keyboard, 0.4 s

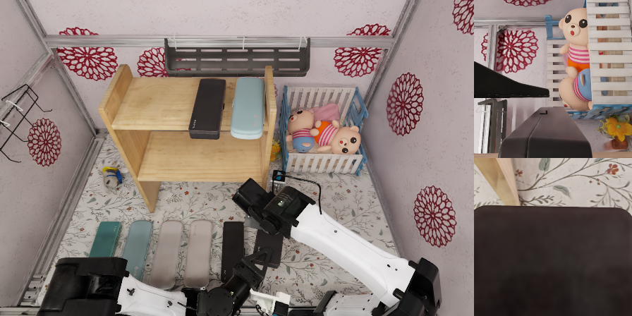R 96 676 353, 14 86 49, 98 -4 -21, 91. L 69 691 251, 66 1 75, -2 100 0, 26. Camera 883, 0 77 64, 100 0 0

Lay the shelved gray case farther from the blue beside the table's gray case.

R> f11 L> x26
